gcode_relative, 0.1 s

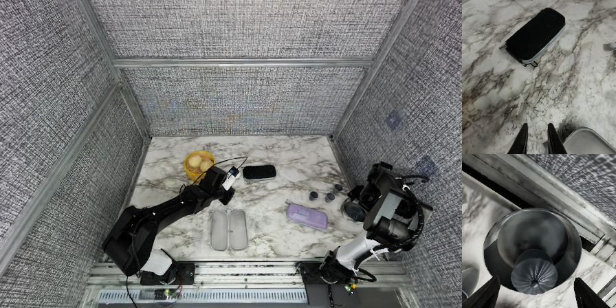R 243 -502 81, -1 -15 -99, -86 -50 8, 74. L 309 62 125, 50 -50 -71, -71 -70 0, 20. Camera -125 60 905, 63 0 -77, 0 -100 -1

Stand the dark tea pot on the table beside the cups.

T1 G91 G1 X0.6 Y-0.4 Z-4.9 A0.0 B0.0 C0.0 S75.3
T2 G91 G1 X0.0 Y0.0 Z0.0 A0.0 B0.0 C0.0 S19.8
